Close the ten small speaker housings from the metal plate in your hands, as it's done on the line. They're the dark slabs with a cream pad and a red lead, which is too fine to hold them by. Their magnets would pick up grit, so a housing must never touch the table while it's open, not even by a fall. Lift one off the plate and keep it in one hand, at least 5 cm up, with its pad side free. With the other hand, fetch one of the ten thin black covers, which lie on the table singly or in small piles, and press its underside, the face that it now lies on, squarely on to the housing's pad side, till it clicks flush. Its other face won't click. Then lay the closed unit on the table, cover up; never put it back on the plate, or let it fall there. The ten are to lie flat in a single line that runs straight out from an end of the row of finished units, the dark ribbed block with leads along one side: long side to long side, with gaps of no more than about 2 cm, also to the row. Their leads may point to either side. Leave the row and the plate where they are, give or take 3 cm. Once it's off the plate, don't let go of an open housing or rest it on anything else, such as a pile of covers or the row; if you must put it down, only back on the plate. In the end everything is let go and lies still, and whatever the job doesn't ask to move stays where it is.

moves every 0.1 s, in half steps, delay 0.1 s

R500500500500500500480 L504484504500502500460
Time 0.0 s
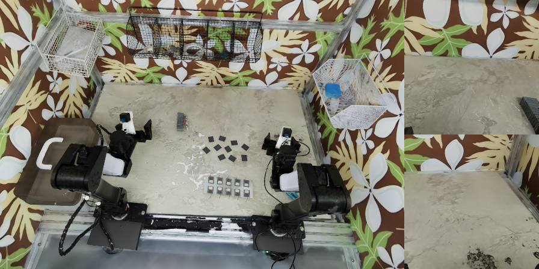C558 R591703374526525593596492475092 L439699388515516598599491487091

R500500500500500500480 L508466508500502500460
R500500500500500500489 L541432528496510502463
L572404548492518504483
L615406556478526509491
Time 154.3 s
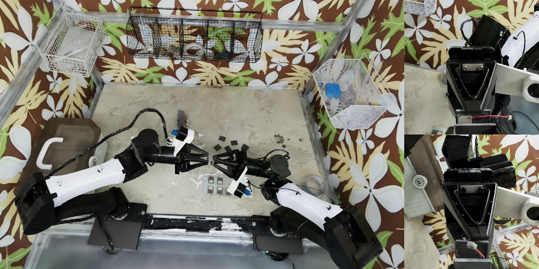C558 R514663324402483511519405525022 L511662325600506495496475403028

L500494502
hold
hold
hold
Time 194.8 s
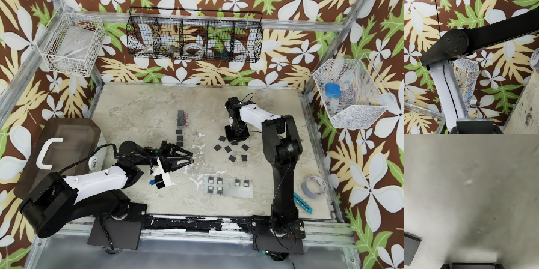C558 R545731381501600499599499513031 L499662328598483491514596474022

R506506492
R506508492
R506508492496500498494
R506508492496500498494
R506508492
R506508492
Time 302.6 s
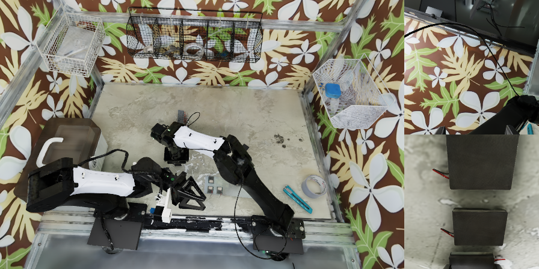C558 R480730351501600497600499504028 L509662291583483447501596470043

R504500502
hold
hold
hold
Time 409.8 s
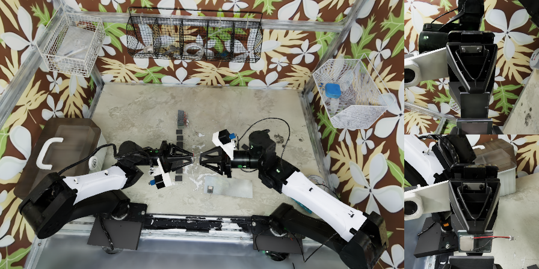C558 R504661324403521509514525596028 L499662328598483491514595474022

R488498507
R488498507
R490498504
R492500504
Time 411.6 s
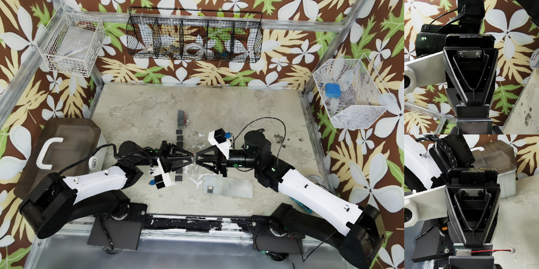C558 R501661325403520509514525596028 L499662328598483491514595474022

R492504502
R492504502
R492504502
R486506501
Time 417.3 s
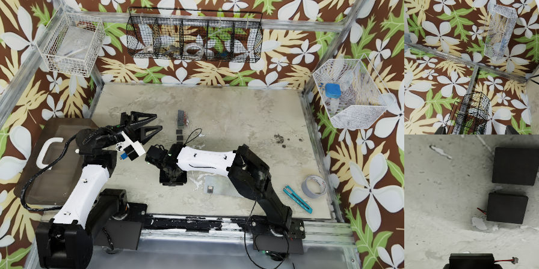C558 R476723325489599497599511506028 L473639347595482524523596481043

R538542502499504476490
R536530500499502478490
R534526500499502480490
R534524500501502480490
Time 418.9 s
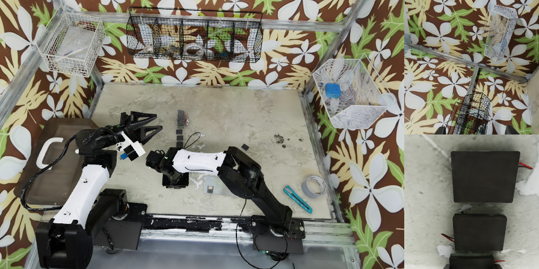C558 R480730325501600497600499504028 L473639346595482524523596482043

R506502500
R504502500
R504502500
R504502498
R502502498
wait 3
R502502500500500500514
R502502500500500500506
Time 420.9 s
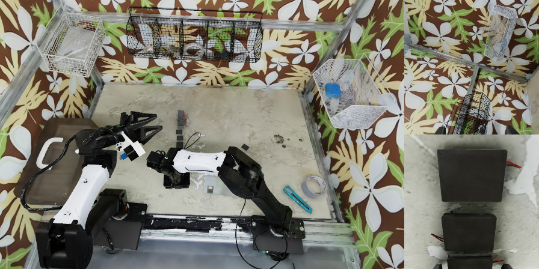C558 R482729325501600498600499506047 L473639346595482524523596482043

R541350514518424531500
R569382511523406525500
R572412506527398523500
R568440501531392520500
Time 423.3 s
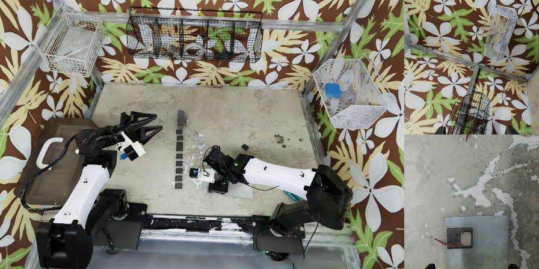C558 R516715323471595514510489599052 L473639346595482524523596482043

R496492502
R498492502
R498494502
R498496502
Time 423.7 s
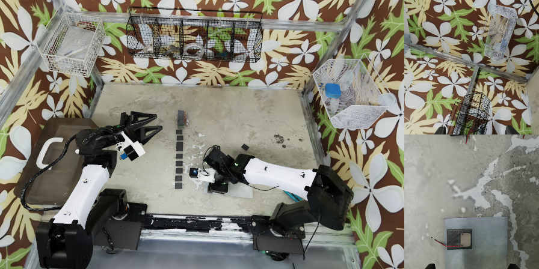C558 R515715323470594514510489599052 L473639346595482524523596482043

hold
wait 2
R490512500498500494492
R480522499494500490492
R480544497489500483500
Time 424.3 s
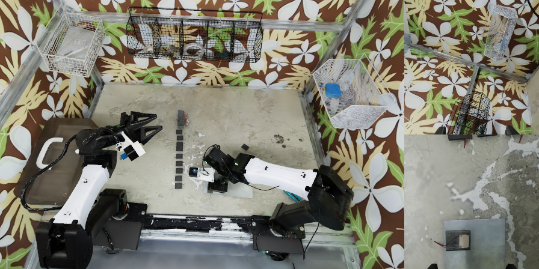C558 R514714324469594514510488599047 L473639346595482524523596482043

R487566489487502477500
R501568484487502477500
R509560486489502479500
R513546489491502482500
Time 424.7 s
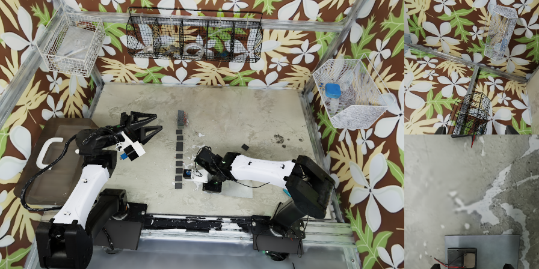C558 R511722323478597508509494599045 L473639346595482524523596482043

R512540491493502484500
R514536491493502486500
R514534491495502486500
R514530491495502488500
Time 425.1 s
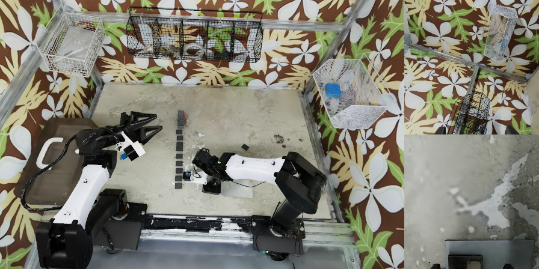C558 R512726322483598505509497600045 L473639346595482524523596482043

R514528491495502488500
R514528491495500488500
R516528491495500488500
R514526491497500488500
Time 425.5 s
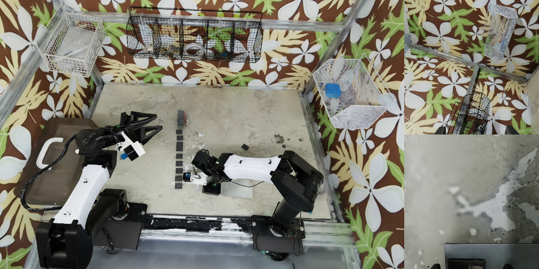C558 R513728322485599503509498600045 L473639346595482524523596482043

R514524491498500490500
R512522491498500490500
R514520491498500490500
R514520491498500490500
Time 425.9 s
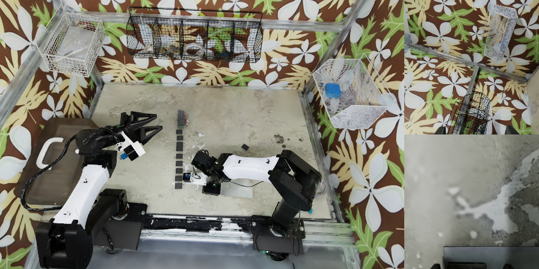C558 R513729322485599503509498600045 L473639347595482524523596482043

R514518491498500490500
R514518491498500490500
R512516493498500492500
R508510496
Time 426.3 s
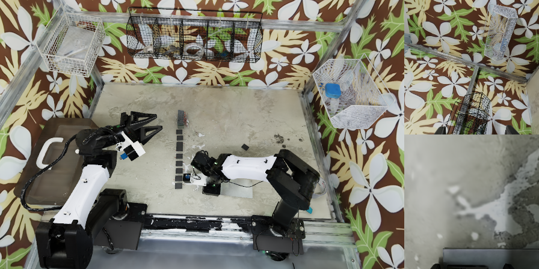C558 R513730322487599502509499600045 L473639347595482524523596482043

R508508496
R508508496
R508506496
R508506496
R506506496
R506506496
R506506496
R506506496
R506506496
R506506496
R506506496
R506506496498500498486 L500500500500500500522
R506506496498502498486 L500500500500500500522
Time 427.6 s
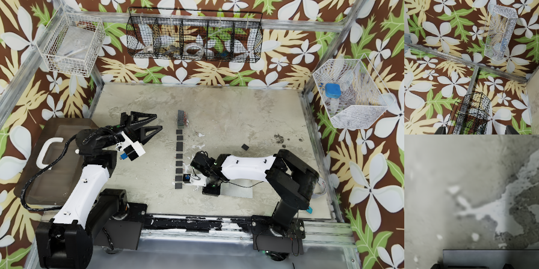C558 R513731322488599503509498600043 L473639347595482524523596481048

R506506496498502498490 L500500500500500500512
R506506500
R506506502
R506506502
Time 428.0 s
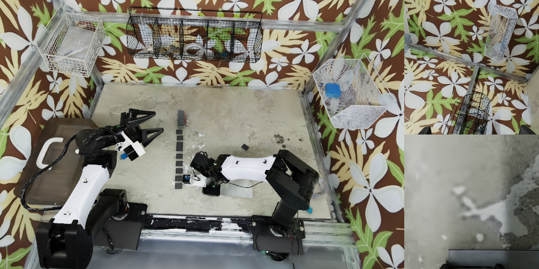C558 R513731321488599502509499600032 L473639347595482524523596481064

R506506502500502498494
R506506502500502498494
R506506500
R506506500
R506506500
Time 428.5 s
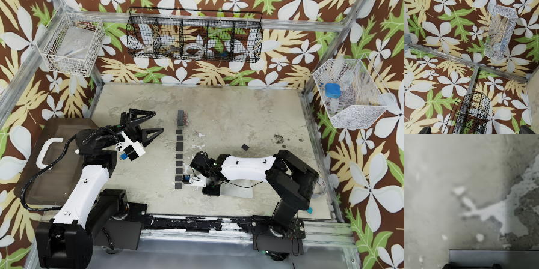C558 R513731321487599502509499600029 L473639347595482524523596481064

R506506502
R502492504502500504487
R496476506506500508487
R485434515509504520488
R471390523511506529488
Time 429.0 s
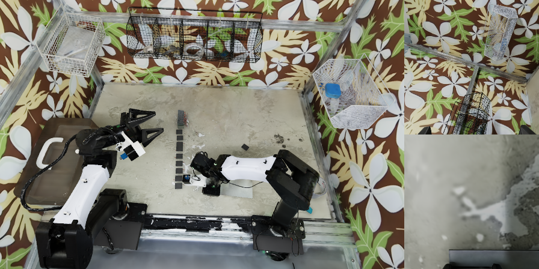C558 R513730321487599502510499600028 L473639347595482524523596481064

R458342538507522554488 L514510497500504500500
R444312547502534576490 L526518495500508500500
R450304551497540594490 L557544479500520498500
R456308542493538602490 L581566470502528498500
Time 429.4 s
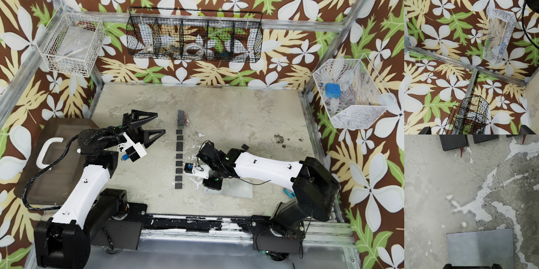C558 R510713326468594508522499598028 L476640345596482521522595480064

R463310530493528610490 L596584451502532498500
R473312521496522612490 L597582437510530498500
R488300505502510618490 L577562432516524497500
R500284494512500622490 L559542435520518495500
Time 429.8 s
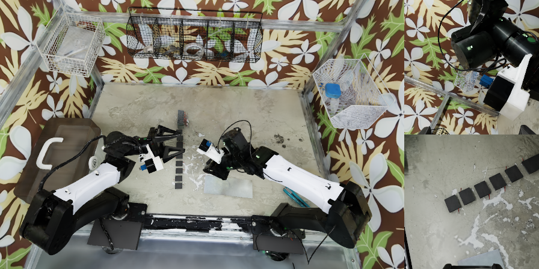C558 R510691331431570516539518590028 L493658336599485500514593466064

R511288471524486615490 L534518454522510493500
R516298451533476606490 L520508469518506491500
R490342450532474581490 L509496484516502491500
R466380460531476557490 L503490490514500493500
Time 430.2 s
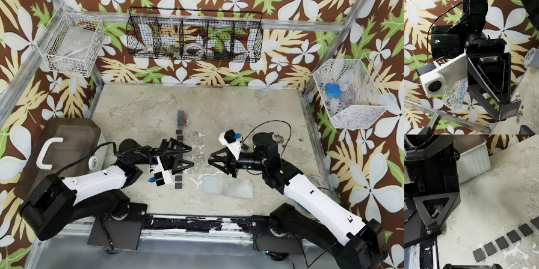C558 R513670330406528520529532590028 L499664329599486492511594469064

R459408476526482537490 L500486494514500493500
R463430486523490525490 L498488494512500493500
R482440493521496519490 L498488494510502496500
R496438494521500519490 L498490492508502496500
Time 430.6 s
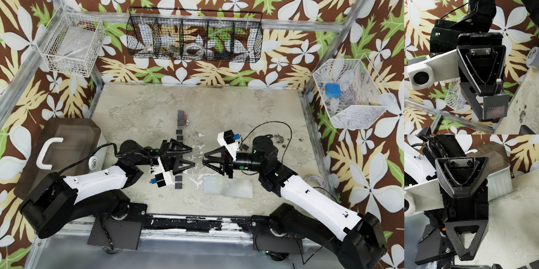C558 R507665326402516512517533593028 L499664329599485493513595471064

R502440498521502517490 L500492494508502496500
R504446498519502515490 L500492494506502498500
R504450496519502513490 L500496494
R504450496519500513490
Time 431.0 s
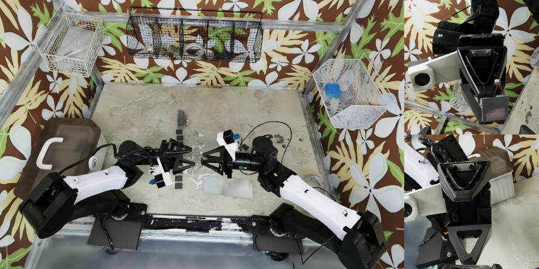C558 R506663326402513512516532593028 L499662329598483492514596474064

R504456496517500511490
R502466496512500509490
R500478498508500506490
R500486500
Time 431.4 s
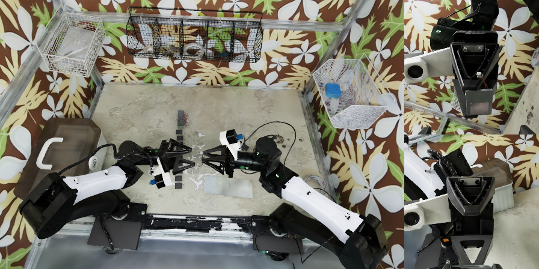C558 R506659326401508513515527595028 L499662328598483492515596475064

R500494502
R500496502
R500496502
R500496502
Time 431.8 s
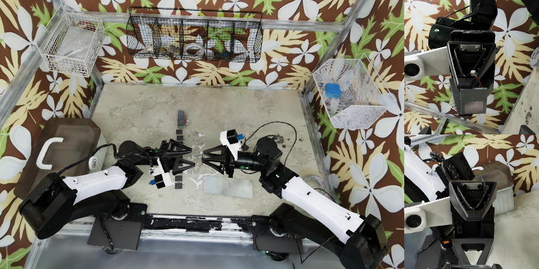C558 R506658325401507513514526595028 L499662328598483491514596474064

hold
hold
hold
hold
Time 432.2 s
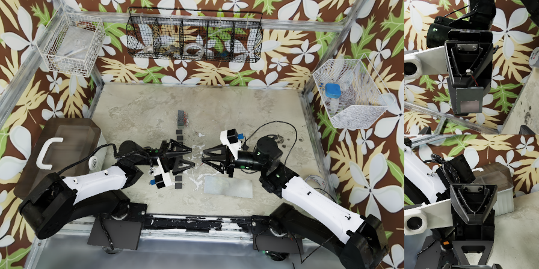C558 R506657326401506513514526596028 L499663328598484491514596474064

hold
R492502502
R484504505
R478504505
R476506505
R478502503
R478500503
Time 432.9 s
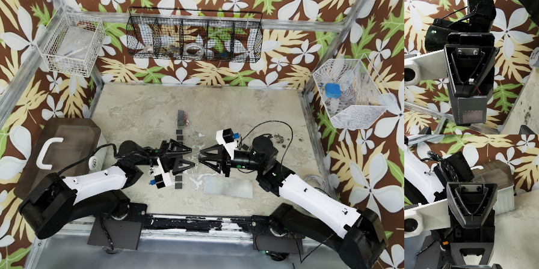C558 R503659326401508513514527595028 L499663328598484491514596474064

R480500503
R482500503
R486500503
R486498503
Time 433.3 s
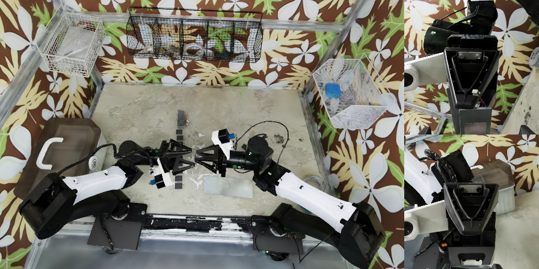C558 R501660326401508513515526595028 L499663328598484491514596474064

R488498501
R488500501
R490500500
R492500500
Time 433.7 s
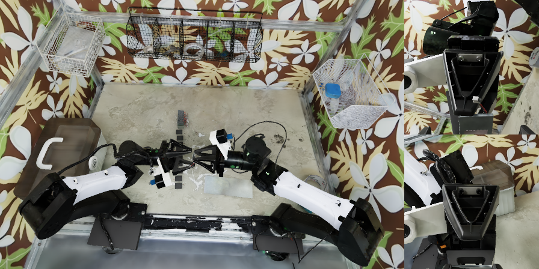C558 R499660327401508513515526595028 L499663328598484491514596474064

R494500500
R496498498
R496498498
R496500498
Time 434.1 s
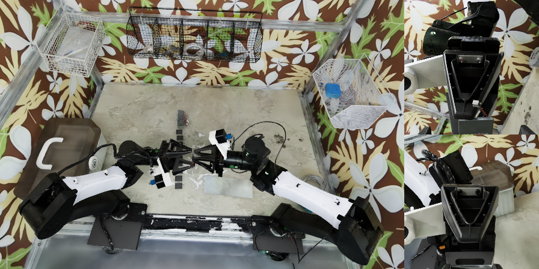C558 R499660327401507514515525596028 L499663328598484491514596474064

hold
hold
hold
hold
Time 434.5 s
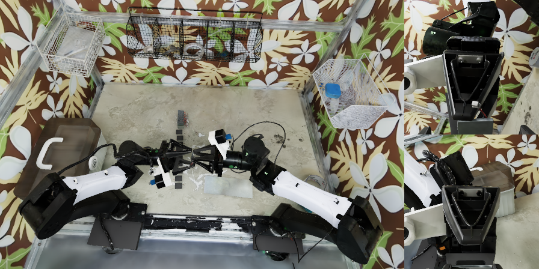C558 R498660327401507513515525596028 L499663328598484491514596474064

hold
hold
L500498502500500498460
L500498502500500498460
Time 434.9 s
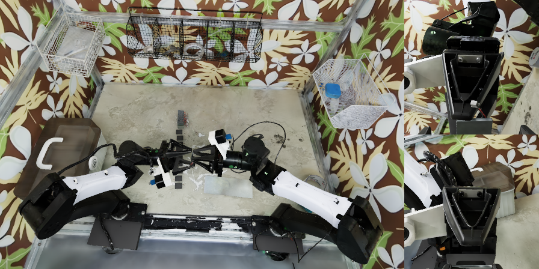C558 R498660327401507513515525596028 L499663328598484491514596474055

L500498500500500500463
L500502502498500500484
L500502502498500500488
L500502502498500500488
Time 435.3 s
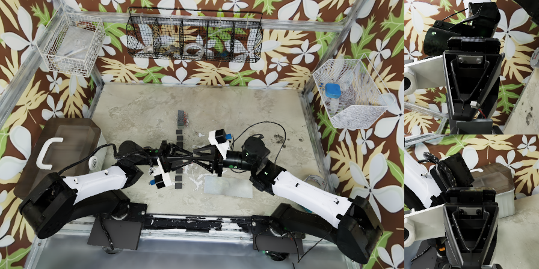C558 R498659327401506513515525596028 L499662328598483491514596475022

L500502502498500500488
hold
hold
hold
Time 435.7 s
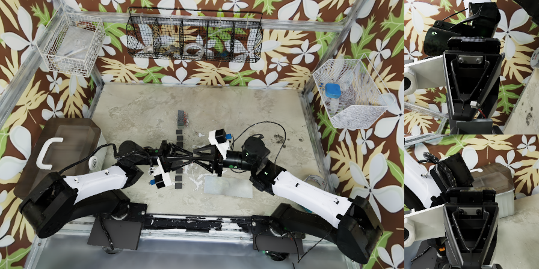C558 R498659327401506514515525596028 L499662328598483491514596475022

hold
hold
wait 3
R500502500498500498514
R500502500498500498507
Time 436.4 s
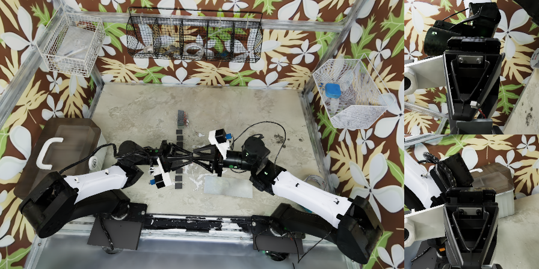C558 R498660327401506514515525596029 L499662328598483491514596474022

hold
hold
R500494500
R500494500
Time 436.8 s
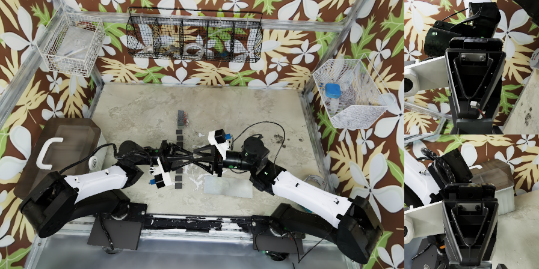C558 R498661327401508514515526595035 L499662328598483491514595474022

R500494500
R516490499502500502520
R534488496502500502520
R559490515492508498510
R576498532480516493500
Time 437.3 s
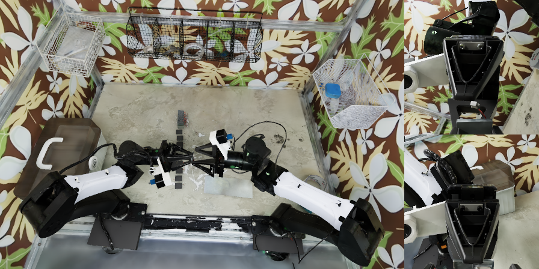C558 R500659327401507514516526595054 L499662328598483491514595474022

R570526571453530482500
R557544597431542475500
R552558614417552474500
R556574619413560472500
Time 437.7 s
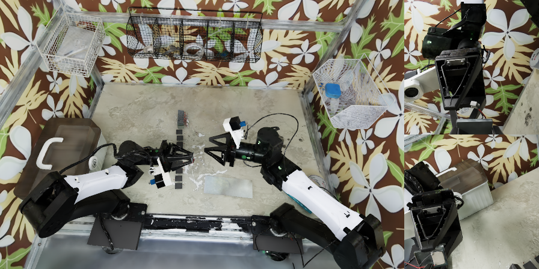C558 R510659339406517528533541585054 L499662328598483491514595474022

R570590615410566470500
R578596610410570468500
R589602600414574468500
R597604589416576466500
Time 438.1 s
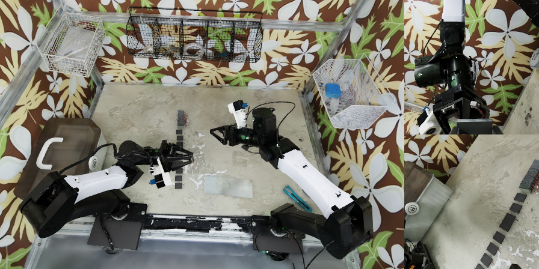C558 R518669359422545543562562547054 L499662328598483491514595474022

R608612575420580464500
R617614564422580462500
R627618550424580458500
R634618539426580454500
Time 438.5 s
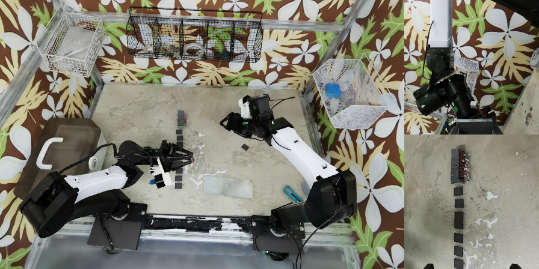C558 R532684374449574544581559496054 L499662328598483491514596474022

R637624523430578451500
R639630507433574449500
R610626491446556457500
R581616482456538466500
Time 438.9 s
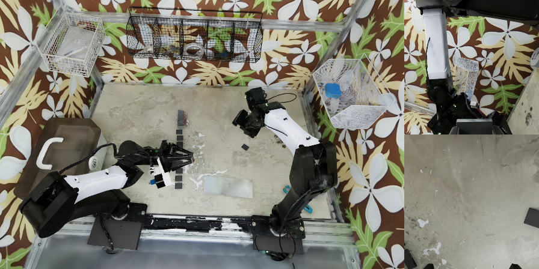C558 R549703381481594528581532451054 L499662328598483491514596474022

R551584477471522477500
R535558482479514485500
R527534485485510489500
R523522485490506491500
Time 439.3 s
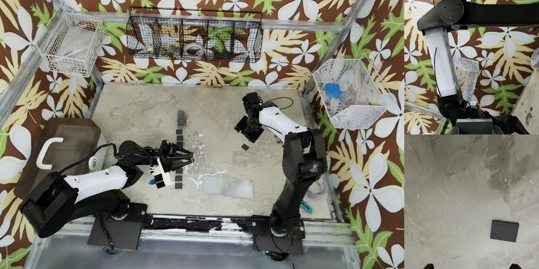C558 R554715380492598516578516440054 L499662328598483491514596474022

R521516487492506492500
R519512489494506494500
R519512489494504494500
R519512489494504494500
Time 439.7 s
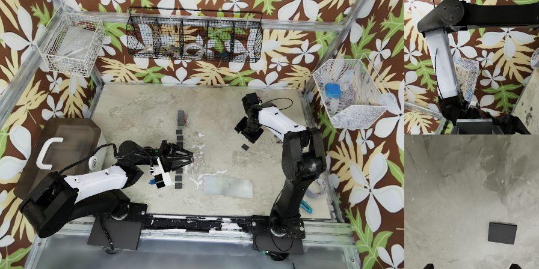C558 R554716380493599516578515439054 L499662328598483491514596474022

R517512489494504494500
R513512487494504496500
R507510488494502496500
R503508490
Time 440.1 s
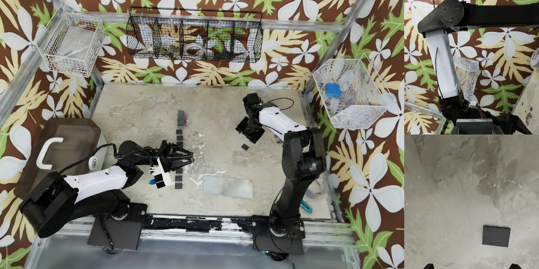C558 R556716379495599515577513438054 L499662328598483491514596474022

R502506492
R502504496
hold
hold
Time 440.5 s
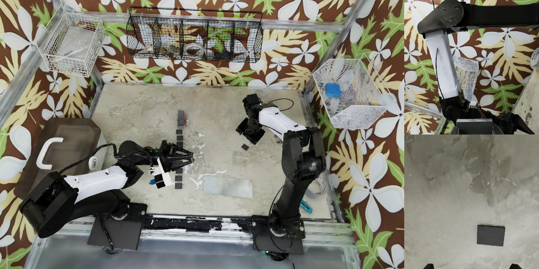C558 R557717378497599513577511437054 L499663328598483491514596474022

hold
R502518496494500500492
R506534494490500498492
R507554488484498497500
R505560486482498497500
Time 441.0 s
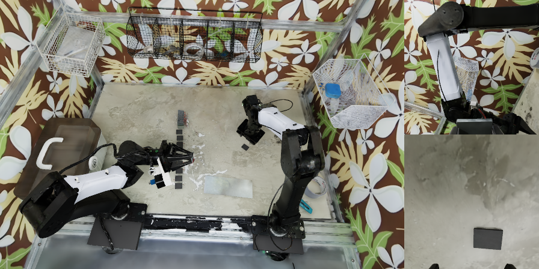C558 R558720378497600509577508436047 L499663328598483491514596474022

R503550488484498497500
R502538490488498499500
R500522494494498500500
R500514498496498500500
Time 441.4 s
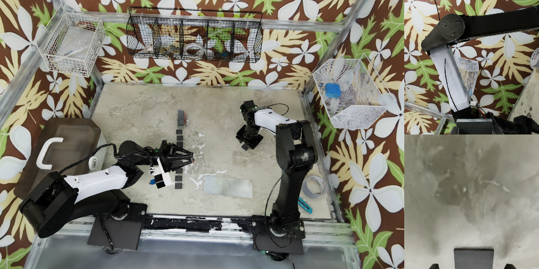C558 R558729375500600499577500436047 L499663328598483491514596474022

R500512498
R500512498496498500500
R498510500
R498510502
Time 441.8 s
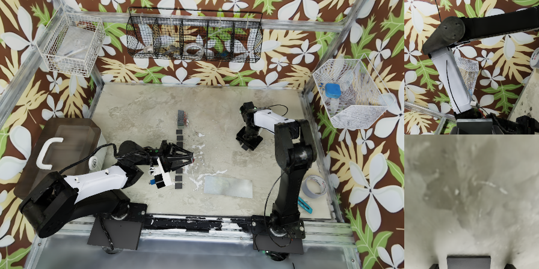C558 R559731374500600497577498436047 L499663328598483491514596474022

R498506504
R498506502
R498506502
R498506502
R498508502
R498506502
R498506502
R498506502
R498506502
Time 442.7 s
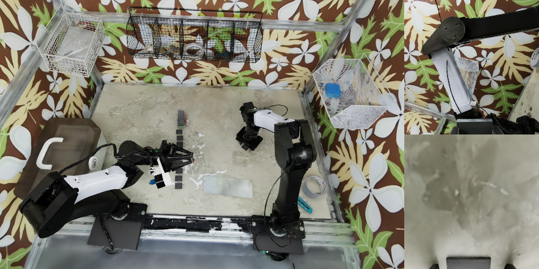C558 R559731374500600497577498436047 L499663328598483491514596474022

R498506502
R498506502
R498506502
R498506500
R498506500500500500484
R498506500500500500484
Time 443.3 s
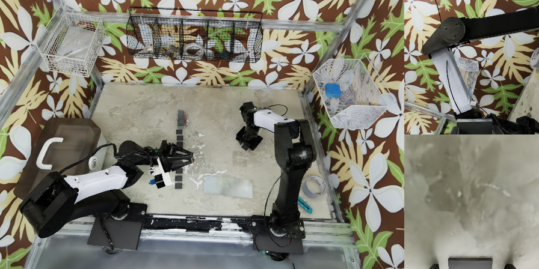C558 R559732374500600498577499436043 L499663328598483491514596474022

R502506496498500500492
R500506496
R500506496
R500506496
R500506496498500500494
R500506496498500500494
